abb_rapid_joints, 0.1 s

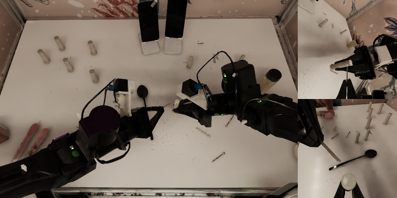R joints 25 84 41 -2 -45 -36, 261 -50 133, 14 85 -51, 99 -17 0, 13. L joints -52 68 26 25 1 -58, 230 8 186, 57 -76 -31, -27 -52 81, 2. Camera 9 30 700, 44 1 -90, 1 -100 -1
T_ROB_R: MoveAbsJ [24.7,84.0,40.8,-2.4,-44.9,-36.2], vmax, fine, tool0;
T_ROB_R: g_MoveTo 12.9;
T_ROB_L: MoveAbsJ [-51.6,67.6,25.6,25.3,1.4,-57.6], vmax, fine, tool0;
T_ROB_L: g_MoveTo 1.8;

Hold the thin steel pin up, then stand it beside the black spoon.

T_ROB_R: MoveAbsJ [24.8,84.0,40.7,-2.4,-44.6,-36.4], vmax, fine, tool0;
T_ROB_R: g_MoveTo 0.0;
T_ROB_L: MoveAbsJ [-53.4,70.0,26.1,27.1,-0.6,-58.1], vmax, fine, tool0;
T_ROB_L: g_MoveTo 0.0;
